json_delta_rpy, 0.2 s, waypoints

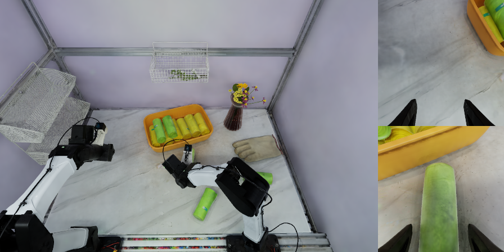R 336 -58 35, 69 -11 -72, -15 -99 1, 71. L 337 293 167, 56 -5 -83, -9 -100 0, 58. Camera -114 -58 883, 63 -1 -77, -1 -100 0

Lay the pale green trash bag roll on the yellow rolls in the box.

{"right": {"position": {"x": 5.2, "y": 0.3, "z": -12.0}, "rotation": {"roll": -0.1, "pitch": 0.6, "yaw": -0.3}, "grip": 0.76}, "left": {"grip": 0.62}}
